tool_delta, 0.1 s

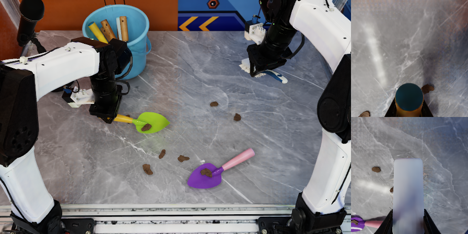R 239 560 523, -4 99 14, 94 -1 33, 32. L -191 646 423, -10 99 -1, 11 2 99, 24. Camera 720, 0 84 55, 100 0 0

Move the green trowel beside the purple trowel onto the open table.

R500500500500500500468 L511494538504503480476
